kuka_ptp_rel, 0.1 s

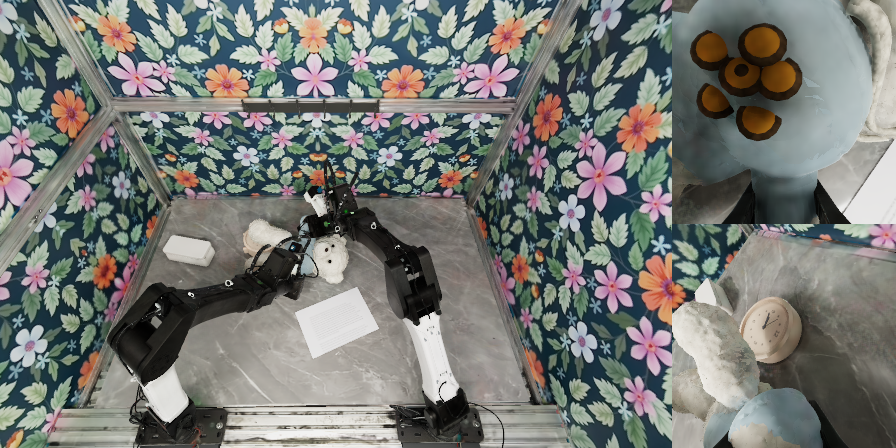R joints 25 136 114 -23 -34 8, 514 34 125, 29 75 -60, 60 -63 -49, 37. L joints -37 104 57 -4 -7 -10, 369 59 61, 57 -27 -78, -40 -91 2, 33. Camera -99 -50 935, 61 -1 -79, -1 -100 1

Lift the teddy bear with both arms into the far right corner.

R: PTP_REL {A1 0.02, A2 -0.05, A3 -0.13, A4 0.15, A5 0.04, A6 0.04}
R: GRIP(0.0)
L: PTP_REL {A1 0.10, A2 0.06, A3 0.00, A4 0.10, A5 0.06, A6 0.13}
L: GRIP(0.0)
